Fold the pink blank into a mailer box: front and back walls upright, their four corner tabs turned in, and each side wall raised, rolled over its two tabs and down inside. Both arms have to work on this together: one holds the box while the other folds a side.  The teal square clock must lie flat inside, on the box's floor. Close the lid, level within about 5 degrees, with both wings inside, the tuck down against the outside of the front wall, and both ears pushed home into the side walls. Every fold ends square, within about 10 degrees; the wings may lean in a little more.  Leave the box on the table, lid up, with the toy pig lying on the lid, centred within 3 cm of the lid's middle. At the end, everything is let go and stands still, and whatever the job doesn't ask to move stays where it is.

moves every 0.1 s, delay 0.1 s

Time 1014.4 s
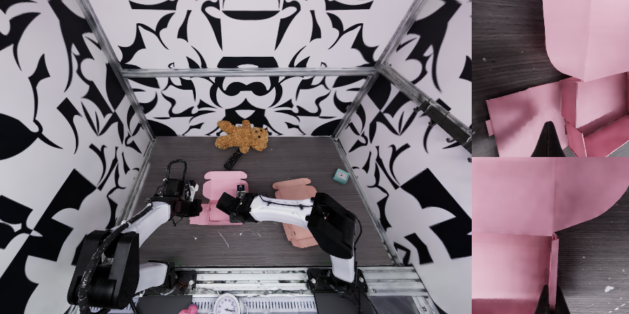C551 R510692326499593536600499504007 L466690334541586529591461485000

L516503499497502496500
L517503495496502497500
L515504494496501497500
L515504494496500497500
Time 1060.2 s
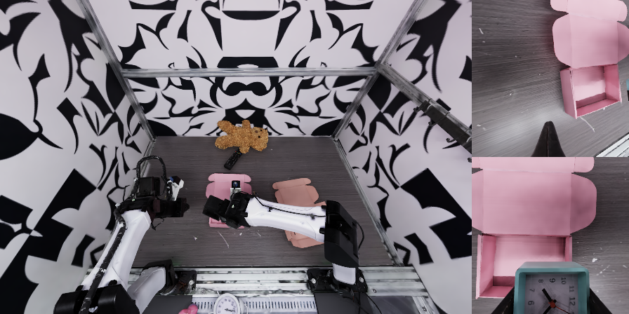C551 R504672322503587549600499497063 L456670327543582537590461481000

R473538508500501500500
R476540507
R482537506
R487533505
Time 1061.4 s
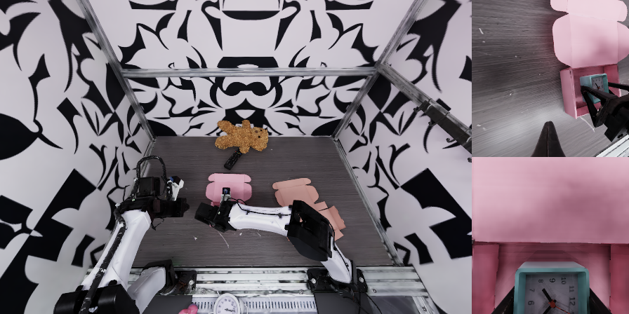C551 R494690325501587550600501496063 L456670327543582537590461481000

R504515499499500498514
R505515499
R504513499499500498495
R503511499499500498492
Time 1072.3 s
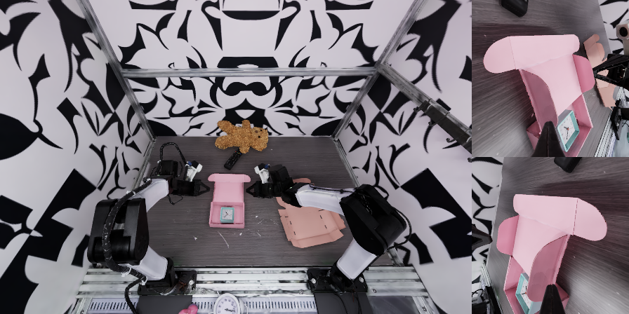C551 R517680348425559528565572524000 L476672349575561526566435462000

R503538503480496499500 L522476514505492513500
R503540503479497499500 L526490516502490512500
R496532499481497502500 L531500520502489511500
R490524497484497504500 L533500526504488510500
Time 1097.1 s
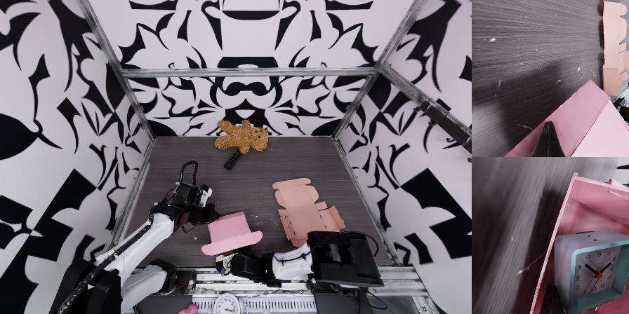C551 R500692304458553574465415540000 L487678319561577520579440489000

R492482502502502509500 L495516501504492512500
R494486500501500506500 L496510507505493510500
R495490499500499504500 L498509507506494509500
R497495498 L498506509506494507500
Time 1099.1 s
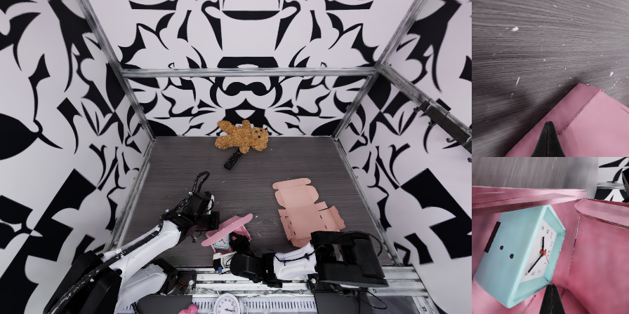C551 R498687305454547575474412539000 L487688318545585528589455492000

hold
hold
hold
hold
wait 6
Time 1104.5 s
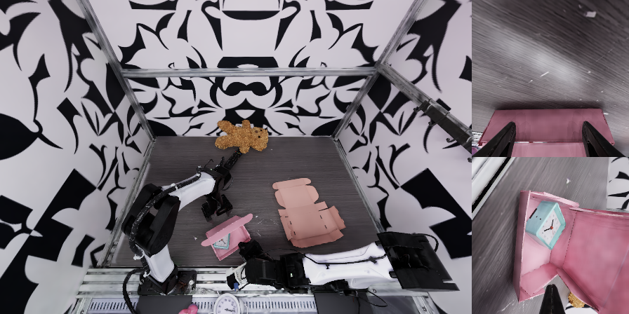C551 R504675292447563556455422544000 L486691320512596475589501546069

R476521492487497485500 L508504495502499499500
R481530491484497481500 L511503496503499498500
R487529494487498483500 L510502497503499498500
R492531498490499487500 L510500497503499498500
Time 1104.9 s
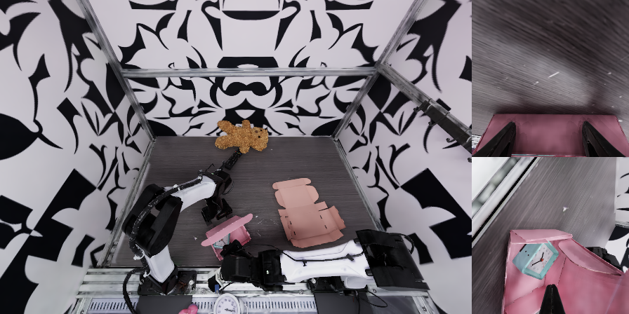C551 R490675289450572548448431550000 L486694317511596473588503547069

R500535500494499489500 L511498499504499497500
R501530502496500492500 L510497499503499497500
R503522502497500494500 L509495500503499497500
R504517502497500496500 L508493502503499497500
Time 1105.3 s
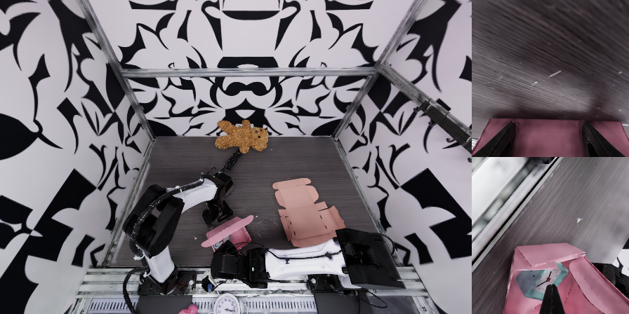C551 R488682289456578543442438553000 L487696316511596474588503547069

R504519503498501497500 L508493501503500497500
R504524503498501497500 L508493501503500497500
R504528502498501497500 L508493501503500497500
R506525502498500497500 L507494501503500498500
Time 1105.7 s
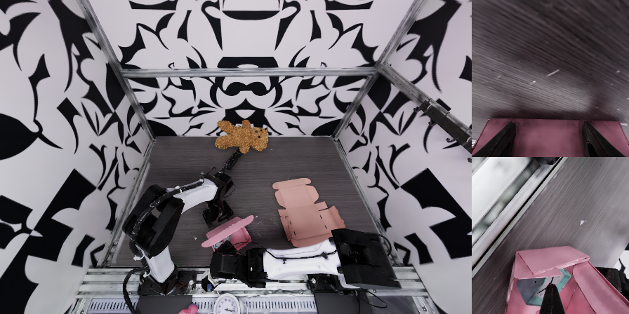C551 R487684289455578543442438553000 L488695316512596474588502547069

R508521502498500497500 L504496501
R512519505498501496500 L502498501
R515518508499501495500
R517518510499500495500
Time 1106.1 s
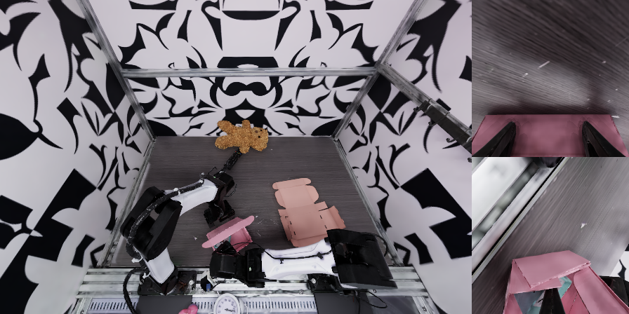C551 R486685290454578543444437553000 L489694316513596476588500547069

R519518510499500495500
R518515510499499495500
R516511509499499496500
R519511510498499496500
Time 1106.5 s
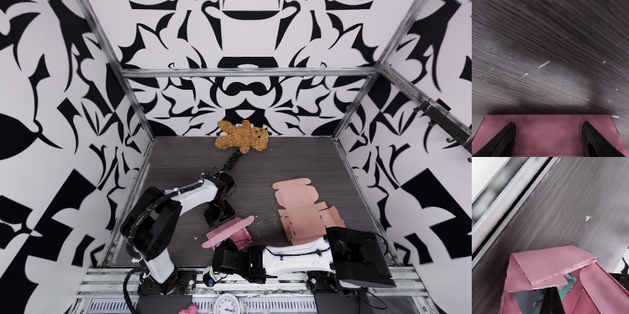C551 R488687293455578544444437554000 L489694316513596476588500548069

R520511509498499495500
R521511509498499495500
R520511509499498495500
R519511505499498495500
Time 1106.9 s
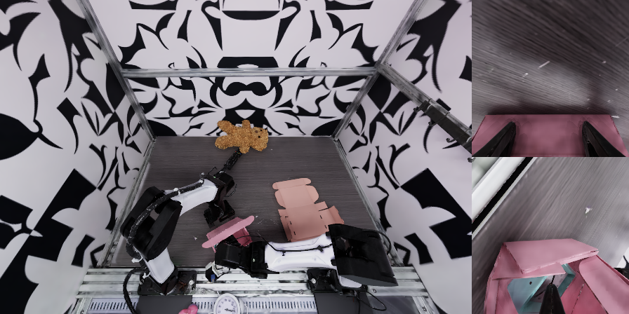C551 R490687296455578543444437555000 L489694316513596476588500548069

R516511503499499495500
R514507495498499495500
R513502489498499495500
R516494487498499495500
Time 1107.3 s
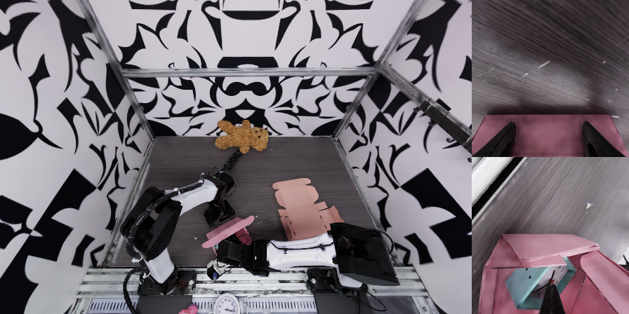C551 R491687296455578543444438554000 L489694316513596476588500548069

R519486486499499496500
R522483487501502499500
R525485488503504501500
R530498488506507502500
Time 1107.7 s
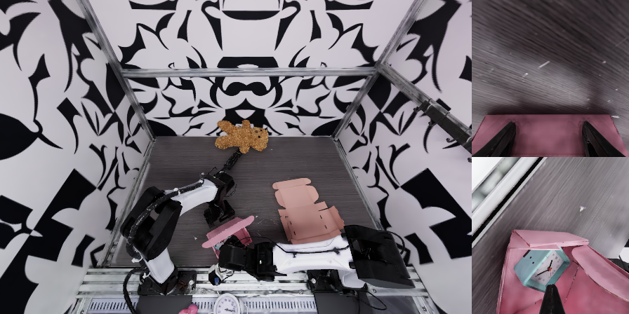C551 R492680292453577543444436553000 L489694316513596476588500548069

R533509490508509502500
R530512494509510503500
R520506501507509504500
R515500503506509506500
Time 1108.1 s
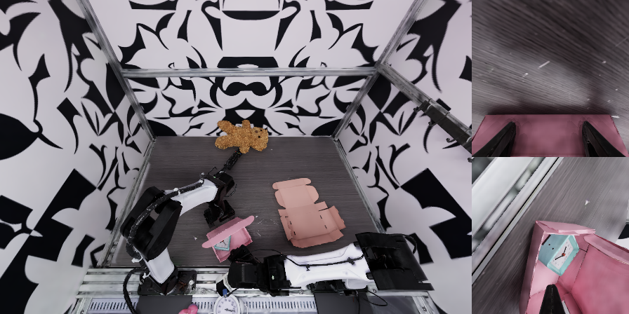C551 R500682286453572551447431550000 L489694316513596476588500548069

R512498503505508507500
R515501501506507506500
R516503500506507505500
R516503501506507505500
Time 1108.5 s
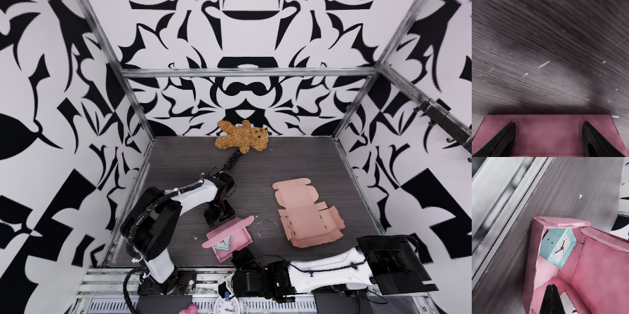C551 R501681286451567556454426549000 L489694316513596476588500548069

R515502501505507505500
R513501503504506504500
R511501504503505502500
R509501505502504501500
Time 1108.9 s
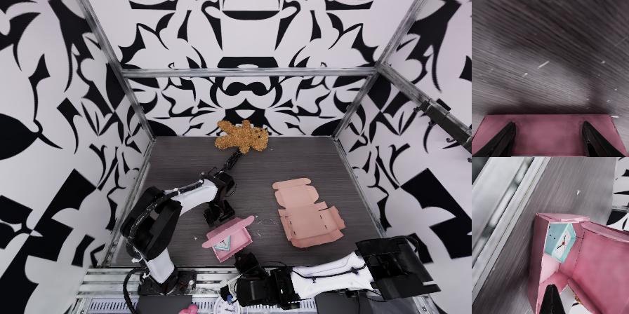C551 R503681284451563560458422547000 L489694317513596477588500548069

R510502505502503500500
R509503504501503500500
R509503504
R508504503
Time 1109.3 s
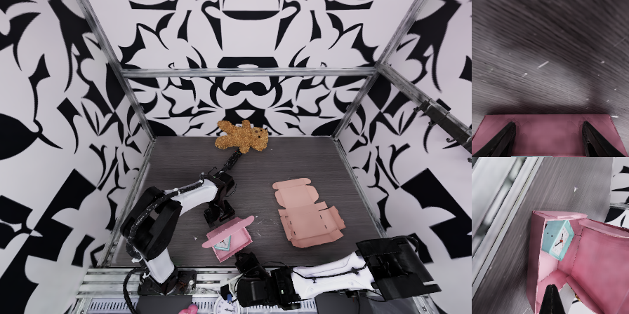C551 R504680285451562562460421547000 L489694317513596477588500548069

R506503502
R503502501
hold
hold
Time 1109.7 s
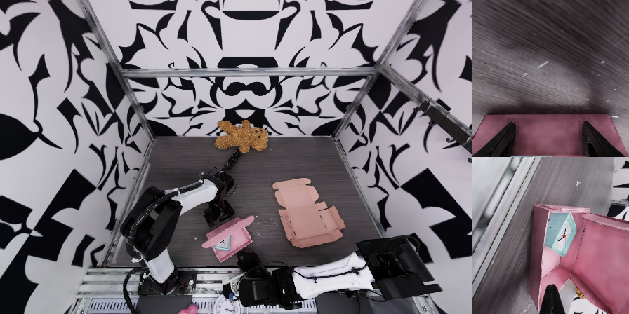C551 R506681286452561563461421547000 L489694317513596477588500548069

hold
R491499500496496495500
R483498500491493491500
R474497499487489487500
R470498499484487485500
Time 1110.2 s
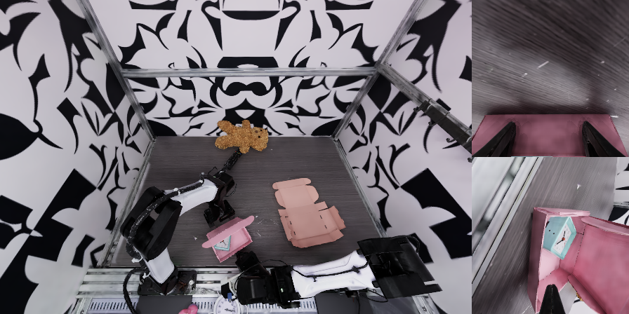C551 R503679286452565560459424550000 L489694317513596477588500548069

R474510496487487484500
R481521495490488484500
R489523493493490486500
R491521496495493490500
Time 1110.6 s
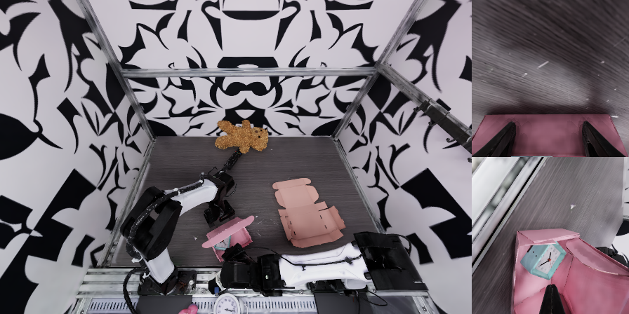C551 R494678287454574549450433554000 L489694317513596477588500548069

R489515498496495493500
R487513500497496495500
R487512501498496496500
R491513500498497496500
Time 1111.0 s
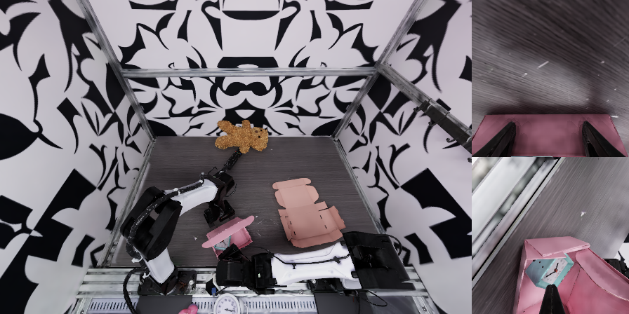C551 R491681287456577546445436554000 L489694317513596477588500548069

R492513500498497497500
R492513501498497498500
R491511501498497499500
R492509501498497499500
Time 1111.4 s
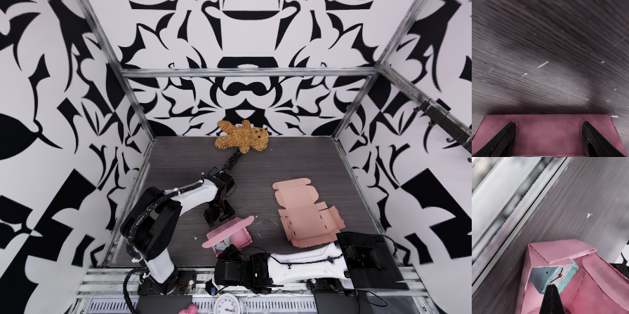C551 R491684287457578546444437554000 L489694317513596477588500548069

R494509500498497498500
R495508499498497498500
R495509499498497498500
R495509499498497498500
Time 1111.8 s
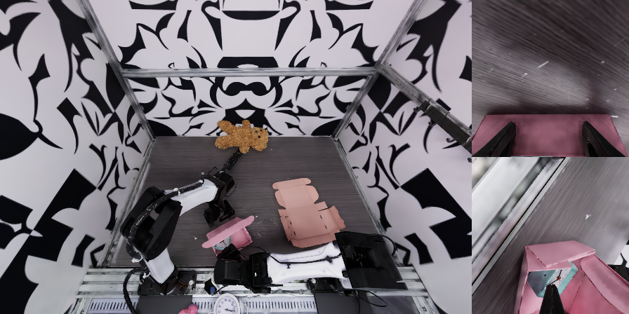C551 R490684287456578546445437554000 L489694317513596477588500548069

R496509499498497498500
R497507499499498498500
R496502499
R496498499
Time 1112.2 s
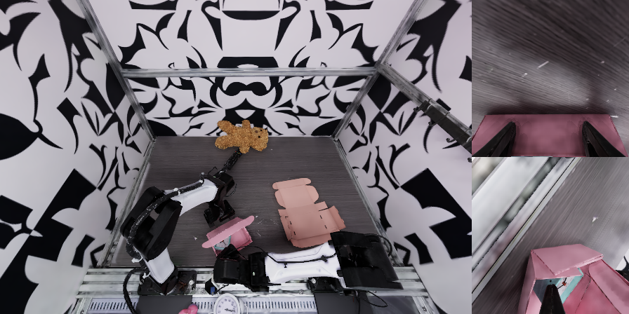C551 R490687287458579544442439554000 L489694317513596477588500548069

R497497500
R498498500
hold
hold
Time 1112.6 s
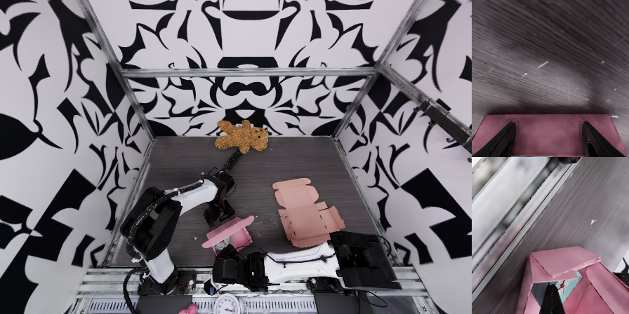C551 R489686287457579543442439554000 L489694317513596477588500548069

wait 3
R501506502
R501512503
R501511503
R503509502
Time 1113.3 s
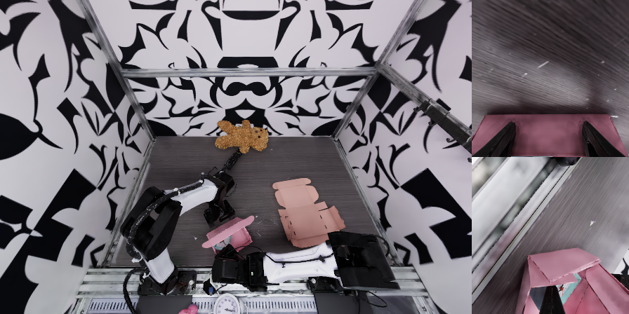C551 R488687287456579544443438554000 L489694317513596477588500548069

R506506504
R509506507
R512507509
R515508509
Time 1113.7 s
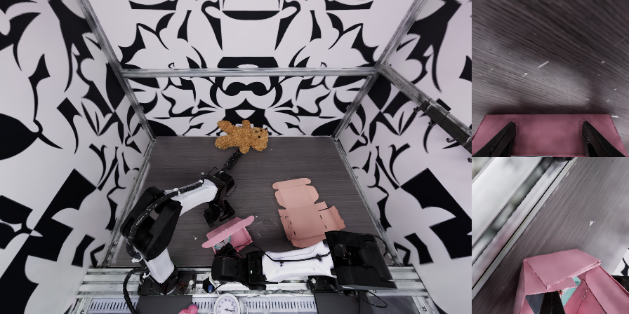C551 R488688289456578544443438554000 L489694317513596477588500548069

R515505508
R515503508
R514499507
R512495506
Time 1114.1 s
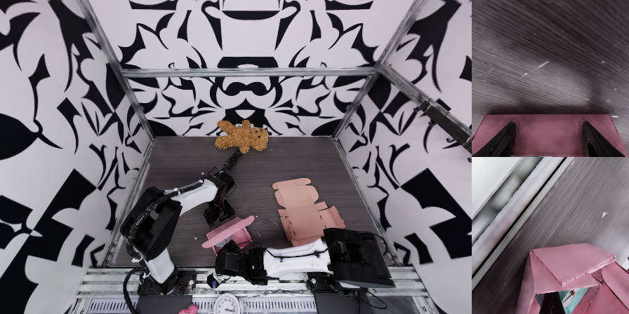C551 R492691292459580544442440554000 L489694317513596477588500548069

R510493505
R510493505
R511494506
R511495506
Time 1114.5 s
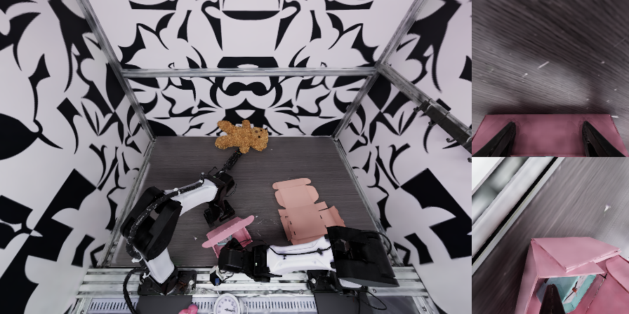C551 R493691293458580543442440554000 L489694317513596477588500548069

R509495504
R506495502
R505495501
R505495501
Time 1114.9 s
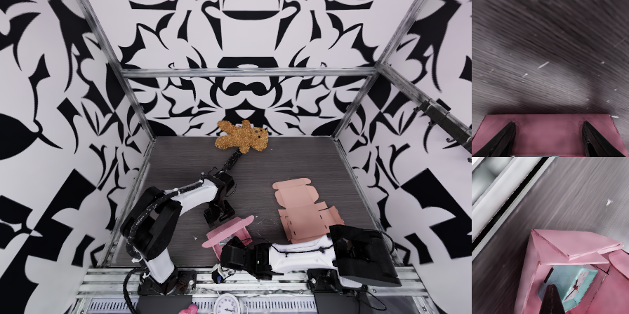C551 R495691294458580543441440554000 L489694317513596477588500548069

R505495501
R504495500
R502497500
hold
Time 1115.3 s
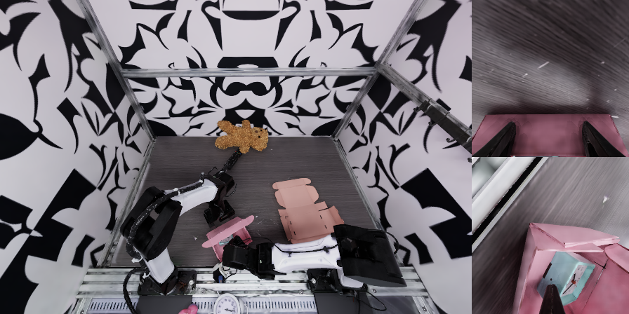C551 R496689295457579544443439554000 L489694317513596477588500548069

R501502499
R501502499
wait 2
R502494495
R503488491
R508478489502501501500
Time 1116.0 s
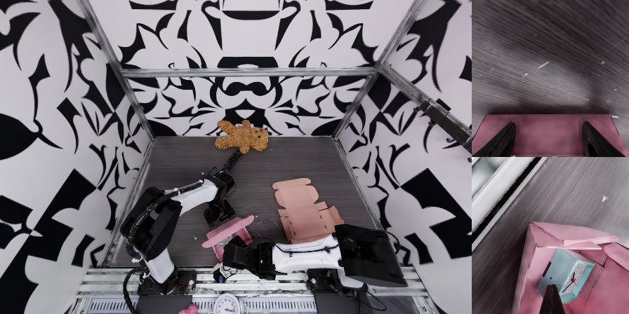C551 R496688295456579544443438554000 L489694317513596477588500548069

R511472488503502503500
R519479484506505505500
R527490482509508506500
R530504481510510506500
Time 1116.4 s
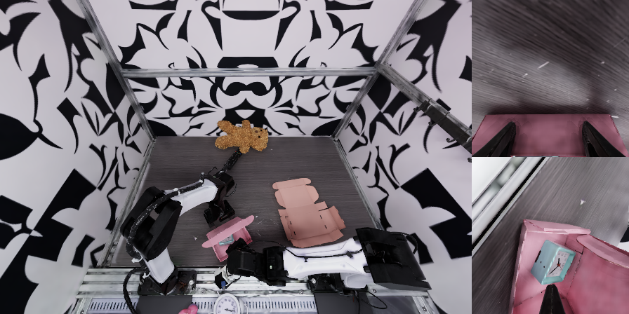C551 R498680290452575546446433551000 L489694317513596477588500548069

R526506485511511508500
R514510496510511511500
R505512504509511511500
R499508508506509510500
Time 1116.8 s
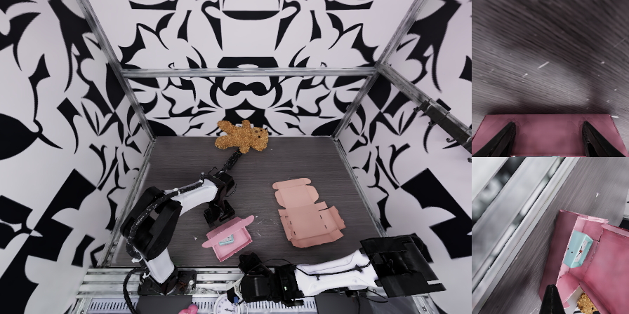C551 R507685283452569554450427547000 L489694317513596477588500548069

R494507511505507507500
R491505512503505506500
R490504515503504504500
R492504515503503502500
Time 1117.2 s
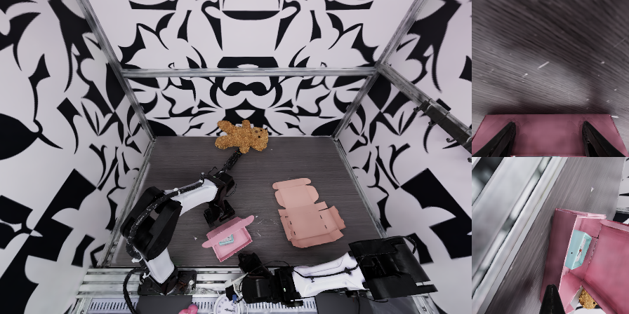C551 R506687286449563559458422547000 L489694317513596477588500548069

R495503512502502500500
R495502509
R494503508
R494503507
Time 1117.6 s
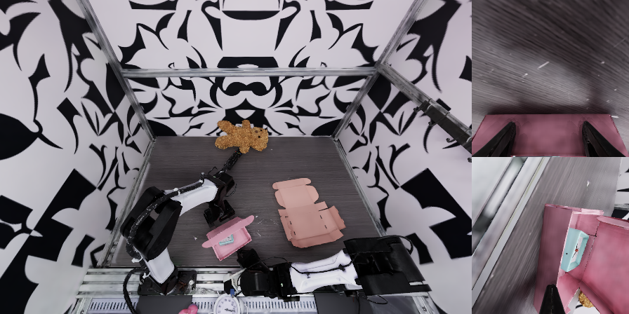C551 R505687289450562560459422547000 L489694317513596477588500548069

R492503507
R491502507
R490501507
R490500504
